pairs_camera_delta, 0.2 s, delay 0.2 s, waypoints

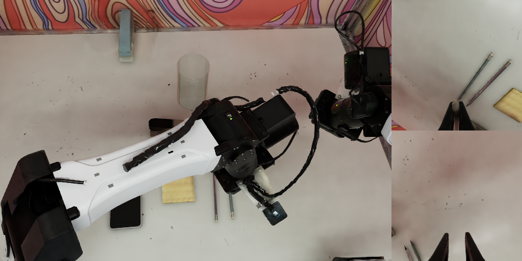R 280 -26 698, -4 5 100, 88 47 1, 21. L 104 91 633, 27 38 89, -84 54 2, 5. Camera 723, 4 -47 -88

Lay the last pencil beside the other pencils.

R: position x=-1 y=+0 z=+1 rotation rx=-0.2 ry=-0.4 rz=+0.2 grip=+1 | L: position x=+7 y=+66 z=+53 rotation rx=+11.4 ry=-9.5 rz=+31.0 grip=-5
